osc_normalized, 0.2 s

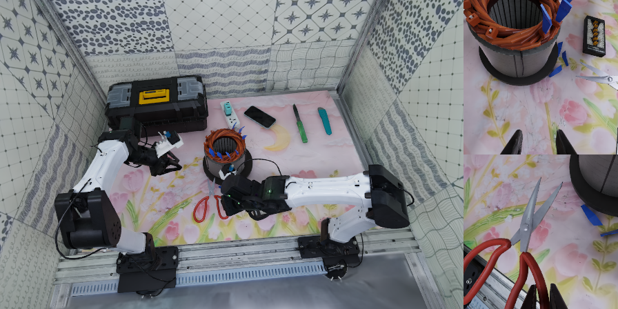R 138 32 141, 34 51 -79, 43 -83 -35, 10. L 270 190 179, 12 -69 -71, -94 -32 15, 29. Camera -192 20 930, 54 -2 -84, -7 -100 -2

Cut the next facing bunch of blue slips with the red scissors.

[0.010, 0.107, -0.004, 0.057, -0.052, -0.294, 1.00, -0.225, 0.022, 0.050, -0.032, 0.159, 0.206, 0.35]
